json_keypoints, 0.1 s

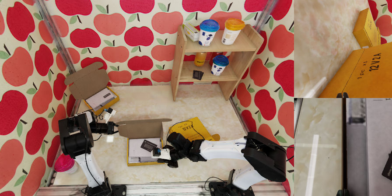R 136 33 54, -3 68 -74, 100 3 -1, 3. L 309 242 94, 15 -90 -41, -38 -44 81, 0. Camera -132 100 888, 64 -1 -77, -3 -100 -1
{"right": {"points": [139.1, -48.5, 142.0, 124.7, 32.4, 53.8, 147.5, 33.1, 53.7]}, "left": {"points": [290.7, 349.5, 143.6, 305.3, 237.4, 102.1, 312.8, 246.2, 85.8]}}

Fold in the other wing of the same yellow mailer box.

{"right": {"points": [139.3, -48.6, 142.0, 126.3, 32.4, 53.8, 146.3, 33.0, 53.7]}, "left": {"points": [295.1, 332.4, 150.3, 314.1, 220.9, 108.8, 322.3, 230.0, 93.0]}}
